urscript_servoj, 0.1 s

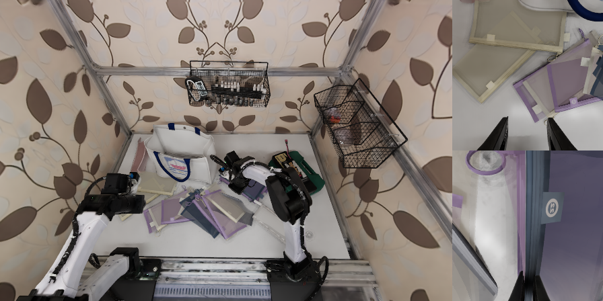R joints 31 116 79 -45 5 -22, 348 -109 28, 15 0 -99, 79 -60 12, 7. L joints 0 51 46 -61 0 1, 208 303 152, 41 0 -91, -2 -100 -1, 40. Camera -122 -57 896, 63 1 -78, 1 -100 -1
servoj([0.5429, 2.0208, 1.3718, -0.7896, 0.0832, -0.3868]) # right
rq_move(235) # right
servoj([-0.0052, 0.8959, 0.7971, -1.0583, 0.0025, 0.0136]) # left
rq_move(145) # left

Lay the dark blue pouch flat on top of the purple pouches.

servoj([0.5423, 2.0262, 1.3857, -0.7975, 0.0832, -0.3873]) # right
rq_move(172) # right
rq_move(147) # left
